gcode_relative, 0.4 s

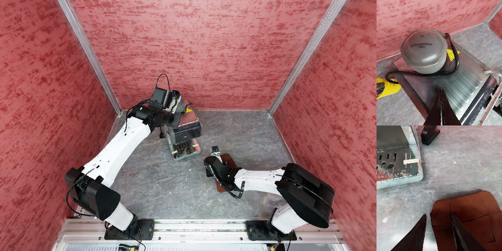R 299 -76 42, 70 9 -71, 16 -99 3, 40. L 409 117 288, 62 -28 -73, -41 -91 0, 0. Camera -53 59 798, 64 0 -77, 0 -100 1

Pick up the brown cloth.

T1 G91 G1 X0.0 Y-0.2 Z-1.5 A0.0 B-0.2 C-0.1 S39.5
